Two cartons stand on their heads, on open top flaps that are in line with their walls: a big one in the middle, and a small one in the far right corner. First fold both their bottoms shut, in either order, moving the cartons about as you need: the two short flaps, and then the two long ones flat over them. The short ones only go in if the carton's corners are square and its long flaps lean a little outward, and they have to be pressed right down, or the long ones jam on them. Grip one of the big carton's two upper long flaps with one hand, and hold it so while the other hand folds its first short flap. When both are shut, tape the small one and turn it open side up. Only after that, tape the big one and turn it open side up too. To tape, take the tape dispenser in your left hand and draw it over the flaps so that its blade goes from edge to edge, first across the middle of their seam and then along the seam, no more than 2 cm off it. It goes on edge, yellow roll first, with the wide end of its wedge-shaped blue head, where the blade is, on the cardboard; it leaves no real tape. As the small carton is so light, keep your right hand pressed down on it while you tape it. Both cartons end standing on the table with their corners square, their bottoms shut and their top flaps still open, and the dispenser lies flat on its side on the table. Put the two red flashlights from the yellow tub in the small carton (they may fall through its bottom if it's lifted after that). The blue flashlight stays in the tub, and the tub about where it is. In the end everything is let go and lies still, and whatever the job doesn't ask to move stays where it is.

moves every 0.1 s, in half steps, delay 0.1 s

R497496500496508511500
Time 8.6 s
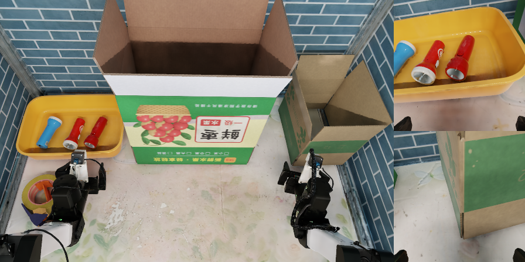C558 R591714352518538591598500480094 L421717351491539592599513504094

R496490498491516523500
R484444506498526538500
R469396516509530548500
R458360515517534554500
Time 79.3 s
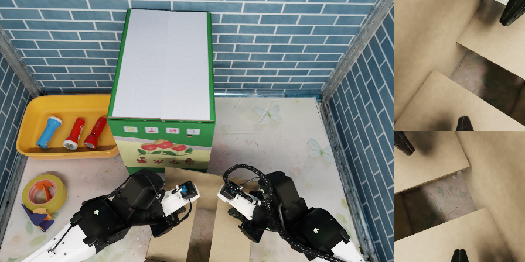C558 R528684307443577529548502588000 L499685305565571527538500408000

R511384553512440514500 L465396383497482497500
R521448581509442511500 L464406382496480493500
R527500600508444509500 L463412385497480490500
R522566583500450506500 L471468384493486495500
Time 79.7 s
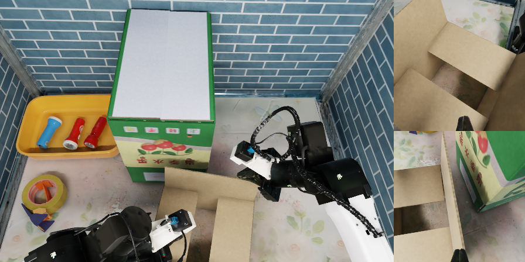C558 R532665324433570523530496595000 L497666283570566528538499407000

R513598565495456504500 L479518387493490501500
R499590527494464505500 L484578422493488511500
R491570508495474504500 L490612454497486515500
R489544493495484504500 L491602495500482516500
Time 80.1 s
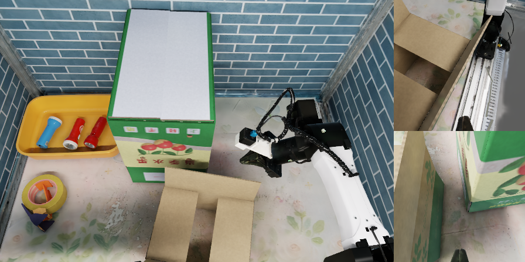C558 R536678337429570509512499599000 L495670261570568522532497405000

R491530489493490504500 L495570507502486509500
R494522492493494504500 L502522512503488497500
R494520492491496502500 L508498509503492495500
R495518491491498502500 L509488508504494492500
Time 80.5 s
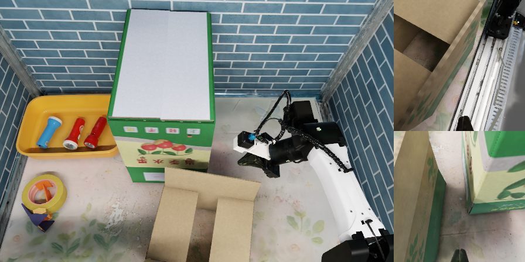C558 R535680337428569507508498600000 L492683260562574525537500407000

R495516491491498502500 L508488506502496493500
R495518491491498502500 L507490505503496495500
R495516491491498502500 L505492506
R496514493493500501500 L504494505
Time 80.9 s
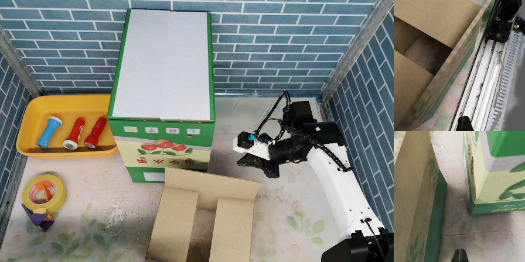C558 R535681337428569505507500600000 L493682261564572526538500408000

R499506496 L503496503
hold
hold
hold
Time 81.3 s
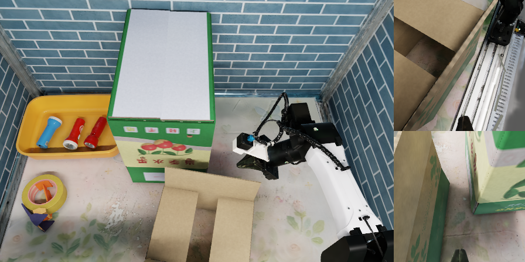C558 R535683336428569504507502600000 L493682261564571528540501408000

hold
L493488485496512508500
L488476471492524515500
L499430480491534511500
L510396494493540504500
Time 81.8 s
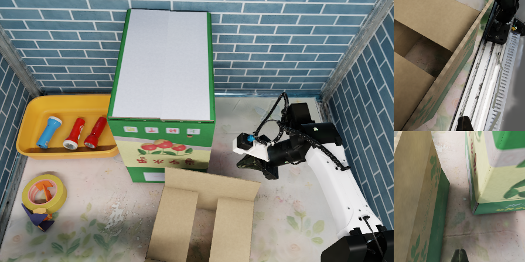C558 R535683336428569504507502600000 L494677259565573523534499406000

L527404551497532497500
L539432590502528496500
L539514618503522503500
L543568623501524507500
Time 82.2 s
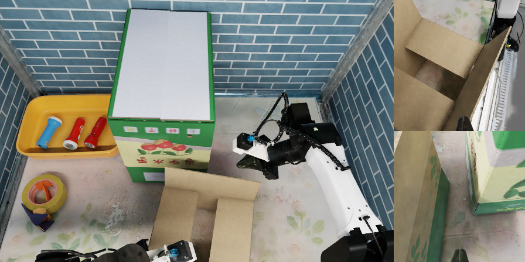C558 R535683336428569504507502600000 L498663277567571523533499406000

L537598615499526508500
L534606615500524506500
L526594603498520501500
L520584595500516497500
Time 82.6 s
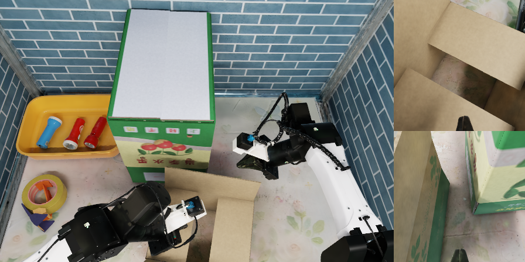C558 R535683336428569504507502600000 L500682299560578520532499405000

L518568558500514494500
L516562526500512494500
L515554493498512494500
L514552483496510495500
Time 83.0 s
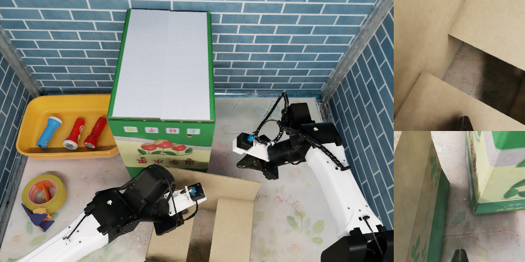C558 R535683336428569504507502600000 L501694306559578519531500405000

L509540479495510497500
L506530479493508498500
L493516472487508506500
L481506469481506511500
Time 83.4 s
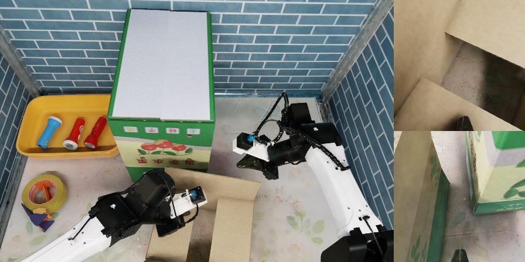C558 R535683336428569504507502600000 L502696307562576520530501405000

L476464465481502511500
L475422464484498508500
L477396441491492502500
L472392417497486500500
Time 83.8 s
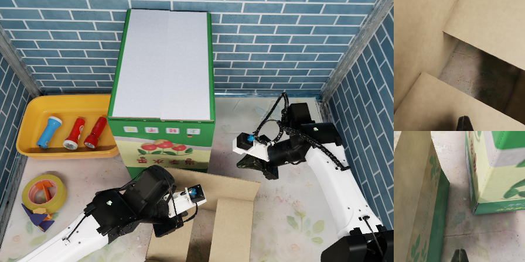C558 R535683336428569504507502600000 L500689305559579518531499405000

L462398386499484498500
L458396381499480496500
L461404382499478490500
L462412383500478484500
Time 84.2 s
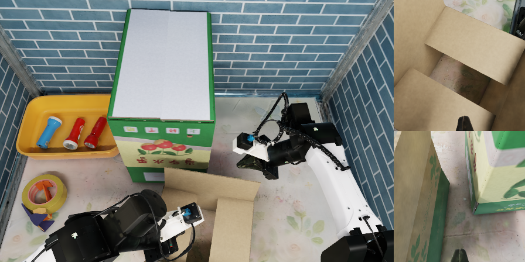C558 R535683336428569504507502600000 L498671287563575522533500406000

L473470384497482484500
L483516389496486485500
L485576426496486495500
L492604462500484503500
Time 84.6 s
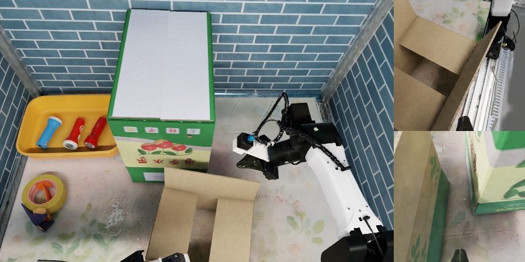C558 R535683336428569504507502600000 L495665263569569521531498405000

L494592502501482504500
L496568514503484503500
L500528513502490499500
L504506507502494496500
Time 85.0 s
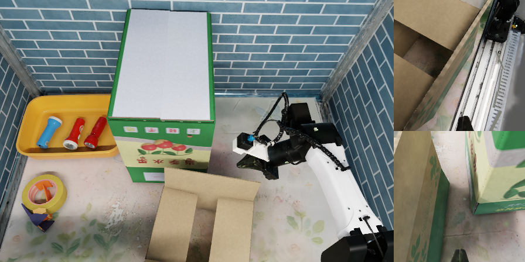C558 R535683336428569504507502600000 L493682261563573526538501407000

L504494505
L501496502
hold
hold
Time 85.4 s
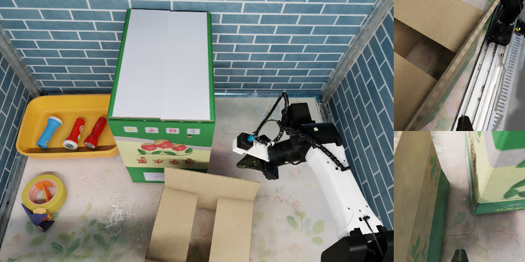C558 R535683336428569504507502600000 L494682261564572528539501408000

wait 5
R496492493503500500500 L503504497498506501500
R493484485506500500500 L506502495497510500500
R489484468507502499500 L508500501496512501500
R486490455507502499500 L512498508496514501500
R486498446505504496500 L518490521497514500500
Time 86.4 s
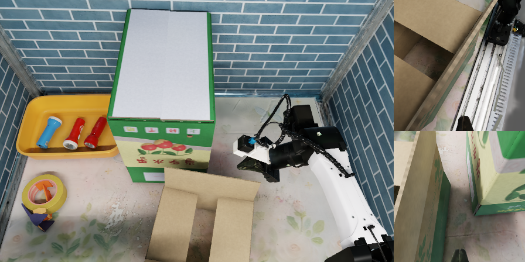C558 R534680332427568506507500600000 L494682262565572526538500407000

R489500449502506493500 L525484526499516498500
R484494459500508494500 L529476538500516494500
R478486464500510494500 L533466548501516489500
R472486466500510497500 L535464557503512487500
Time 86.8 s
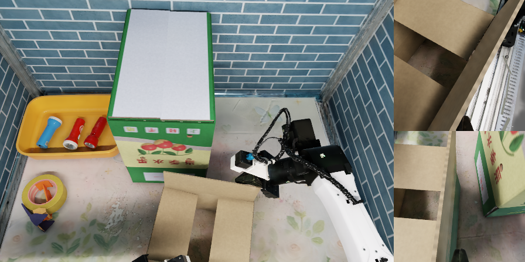C558 R532677322428569508509498600000 L495682269564572525537500407000

R470488468502510496500 L536468559503512487500
R476504465502510499500 L546466552504514489500
R482516466503510497500 L552462550505514488500
R487532466503512497500 L549488545504514489500
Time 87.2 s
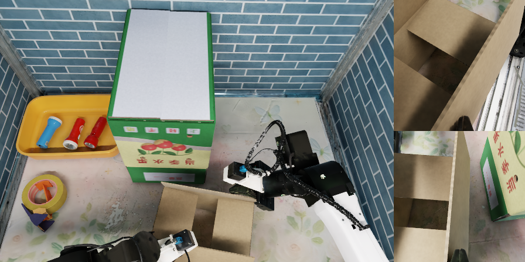C558 R527675314428569510510497599000 L499680280565571526538499407000

R487538472504510499500 L536518546502512490500
R488546479504512499500 L525540542502510493500
R488552486504512499500 L519554539502512493500
R488558492504510499500 L516558531500512494500
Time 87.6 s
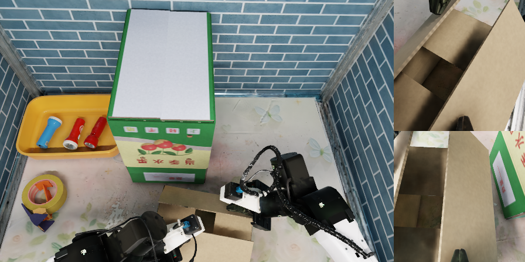C558 R526681305429570511513497599000 L502684288567569526537500407000

R491560495504510499500 L510558528500510494500
R493556495503508497500 L504556517499510496500
R495552494503506497500 L499556511497508500500
R496518493499504496500 L494528500493508504500
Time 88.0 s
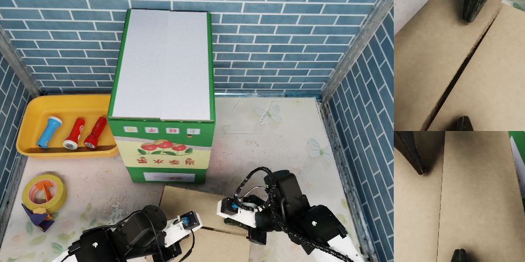C558 R526691300430571512515499599000 L502693292568568526536499407000

R501492492495504497500 L480520485487506513500
R499458498483508501500 L459490485480500517514
R497436505471510506500 L440458488476492518506
R499440517455518512500 L406446509472478516506
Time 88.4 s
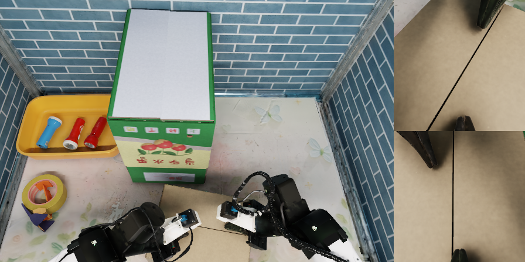C558 R526688298431572509518505598000 L498692294565571525538498408008

R502460522441526513500 L381440524471466512500
R507482520431530514500 L358466533468458514510
R507484520426532515500 L354490531464458517508
R508484525426532518500 L357520531461458519511
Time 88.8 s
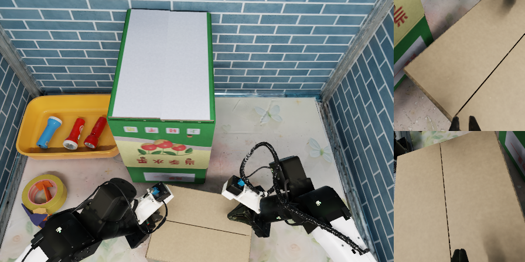C558 R527684302428570501530530591000 L481683302556576533558493419012

R507486528426532518500 L361538533461460519507
R509490529426532518500 L364550533462462516509
R510492534426532518500 L364552533463462515506
R512496537429532518500 L358546530466462513509
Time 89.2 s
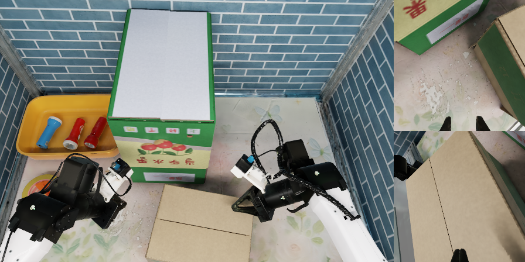C558 R530683308422562490543564563000 L453690313534588533583488446026

R512500539429532518500 L353542530470462514506
R512504537438530516500 L348538528470460514509
R511506535443526513500 L347536526470460514506
R509504529458520512500 L347532523472460513509
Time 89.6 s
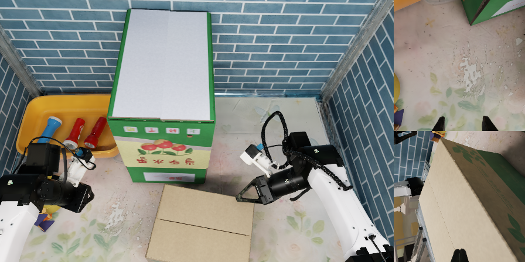C558 R533685314417554485547581535000 L430697319520594528594489469035

R505502525469514510500 L345530520472460510506
R503500516481508508500 L347532516472460510506
R499498511490504506500 L345532515474458509500
R498502507491502505500 L348538512476460509500
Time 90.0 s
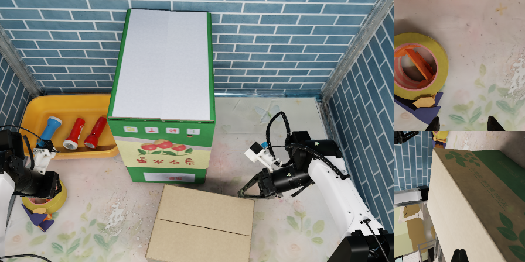C558 R534685317415550484547586521000 L404703324507598520600494496044

R498506504493500504500 L350542508478460508500
R498512501493500504500 L375548506484466506500
R497514500490500503500 L397552505490472503500
R497514500493500504500 L442548499493482501500
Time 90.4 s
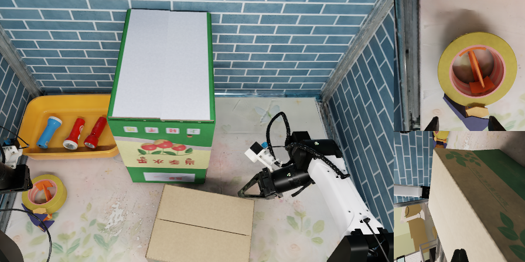C558 R534685317415549484546586520000 L379711327498599510598500519045

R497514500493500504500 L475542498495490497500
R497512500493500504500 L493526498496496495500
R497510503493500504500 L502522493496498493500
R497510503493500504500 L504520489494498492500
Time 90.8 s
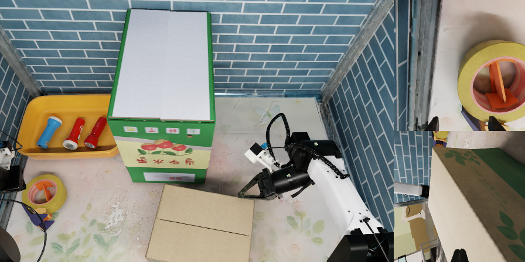C558 R534686316415549483546587519000 L375714328495599511597502522045

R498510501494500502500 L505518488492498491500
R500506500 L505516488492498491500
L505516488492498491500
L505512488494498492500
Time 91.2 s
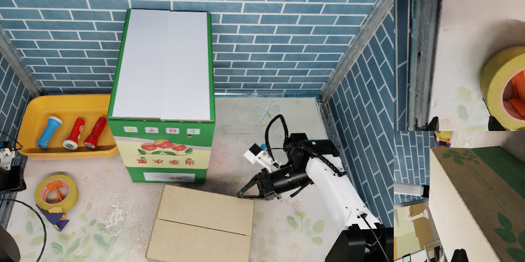C558 R534687317414548482545588516000 L375715328496599510597502522045

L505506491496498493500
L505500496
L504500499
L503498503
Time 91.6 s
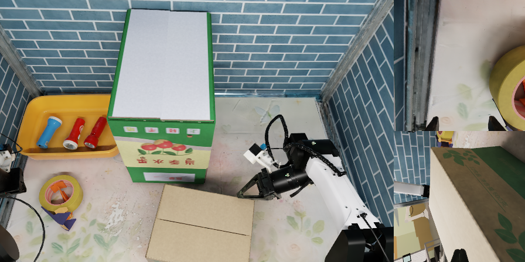C558 R534687317414547482545588516000 L375717326498600507597501523045

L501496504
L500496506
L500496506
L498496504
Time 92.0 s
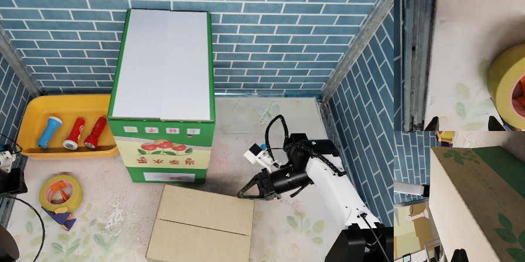C558 R534687317414547482545588516000 L375717326499600507597499523045

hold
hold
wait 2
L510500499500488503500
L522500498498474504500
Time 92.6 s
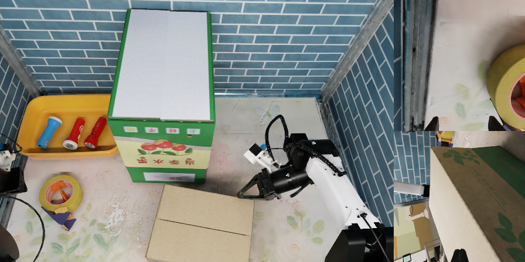C558 R534687316414547482545588516000 L375717327499600508597499524045

L550506495497464505500
L576512488495458507500
L577518493499466508500
L561520498503474510500
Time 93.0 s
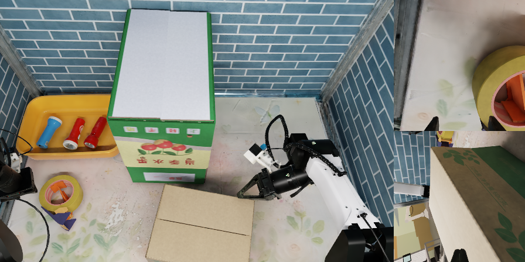C558 R534687316414547482545588516000 L384720326500600504593499538045

L527540501503482510500
L503556500502490509500
L493556498501494507500
L490554498498498507500
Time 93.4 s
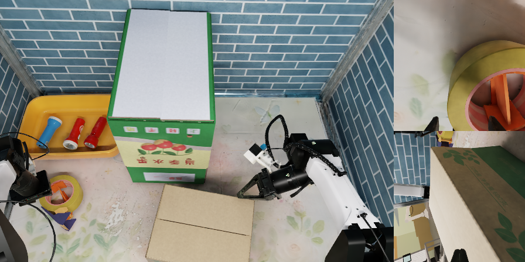C558 R534687316414547482545588516000 L391726326499600504590499545045

L494546492497498505500
L495536488494500505500
L495522488495500507500
L495514488495500507500
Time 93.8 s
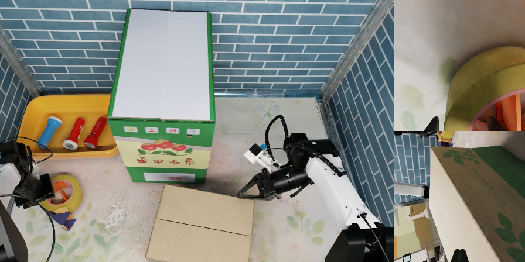C558 R534687316414547482545588516000 L391731326498600504589500545045

L497512487497500505500
L498512486495500504500
L498510486495500504500
L497508487495500504500
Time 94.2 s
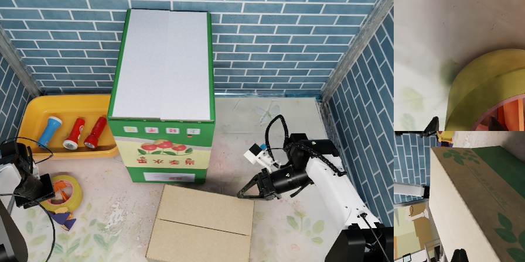C558 R534687316414547482545588516000 L390732326498600504589500545045

L498506488495500504500
L496504493
L497502497
hold
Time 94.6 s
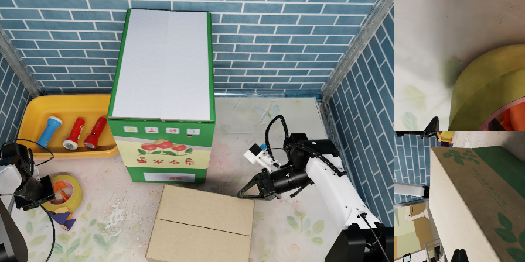C558 R534687316414547482545588516000 L390733324496600502589502545045

hold
L502500499500500500460
L502500499500500500460
L500500497498500501475
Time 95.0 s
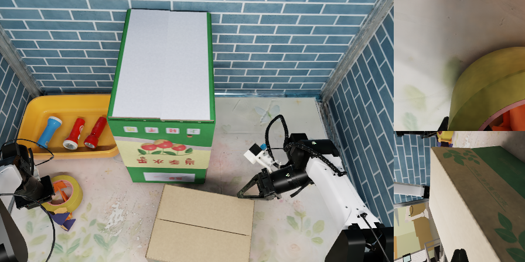C558 R534687317414547482545588516000 L390733325496600502589502546025

L502500499500500500476
L502498499500500500476
L502500499500500500476
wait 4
L503476495499500498490
L507452489496500498490
L509426492499502496490
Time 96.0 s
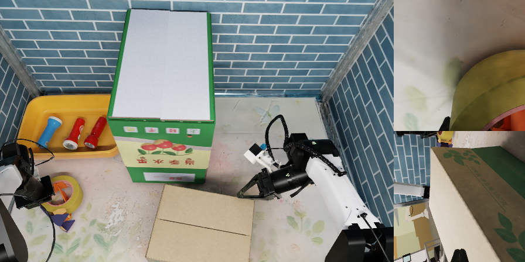C558 R534687317414547482545588516000 L390733324496600502589503546024

L511398501503504495490
L526376525524514491490
L546368537538522486490
L583382522546534480490
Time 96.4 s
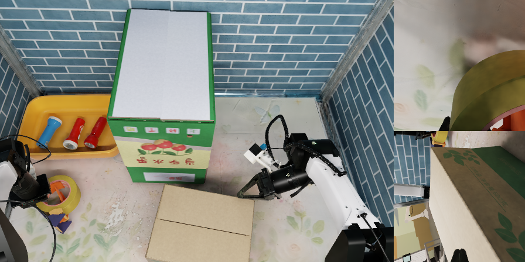C558 R534687317414547482545588516000 L391724322497600500590503544024

L609400508546542474490
L620406504551550473490
L622408505552552475490
L614400514558552475490
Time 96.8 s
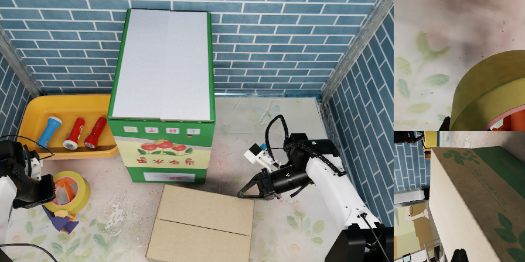C558 R534687317414547482545588516000 L404711320506598518596490527024

L612392521563552476490
L610390523565552475490
L612386521565552475490
L610382523565552475490
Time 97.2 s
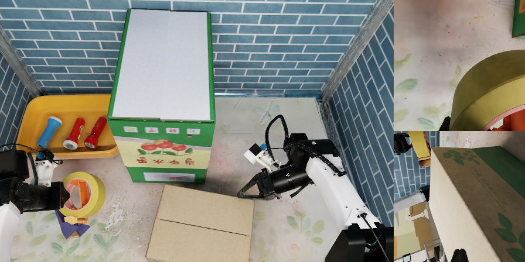C558 R534687317414547482545588516000 L420698318520590538598478499024

L610376523566552473490
L609370524569554473490
L610364523571554472490
L610358523573556472490
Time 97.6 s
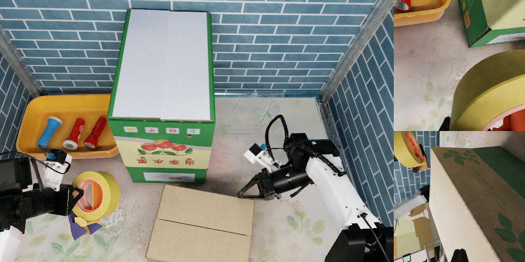C558 R534687317414547482545588516000 L431688318534580549594474477024

L612350521573558472490
R498504504503500500500 L612348518576558473490
R499506508506500500500 L611344514576558473490
R500516513506502500500 L611344511578560471490
